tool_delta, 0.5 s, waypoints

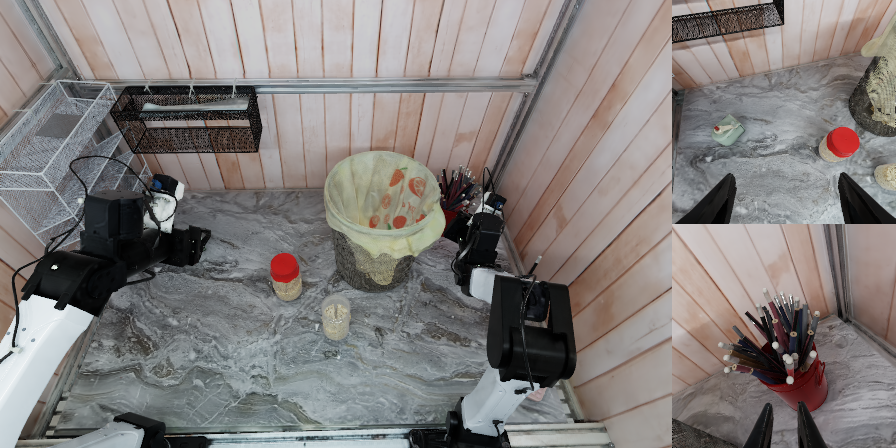R 322 714 616, 14 29 95, 90 37 -25, 20. L -287 551 440, 19 59 78, 97 1 -24, 75. Camera 885, 0 77 64, 100 1 0

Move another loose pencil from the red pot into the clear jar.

R498502535500500501499
